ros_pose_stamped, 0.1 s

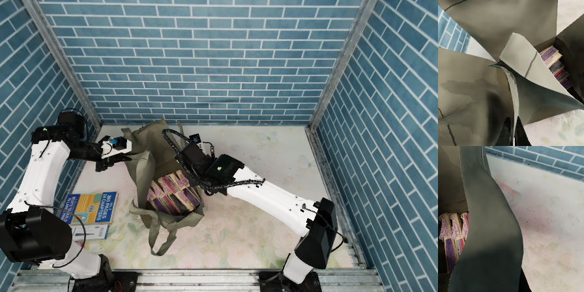R 297 -9 251, 68 16 -72, 29 -95 7, 12. L 327 237 265, 30 -68 -67, -95 -12 -30, 5. Camera -132 -58 880, 64 -1 -77, -1 -100 1
right_pose: {position: {x: 0.2974, y: -0.0092, z: 0.2514}, orientation: {x: -0.915, y: -0.150, z: -0.373, w: 0.024}}
right_gripper: {position: 0.0119}
left_pose: {position: {x: 0.3271, y: 0.2368, z: 0.2654}, orientation: {x: 0.643, y: -0.648, z: 0.380, w: 0.149}}
left_gripper: {position: 0.0051}

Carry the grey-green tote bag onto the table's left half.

right_pose: {position: {x: 0.2995, y: -0.0208, z: 0.2404}, orientation: {x: -0.921, y: -0.144, z: -0.359, w: 0.044}}
right_gripper: {position: 0.0097}
left_pose: {position: {x: 0.3248, y: 0.2480, z: 0.2658}, orientation: {x: 0.639, y: -0.645, z: 0.398, w: 0.133}}
left_gripper: {position: 0.0017}
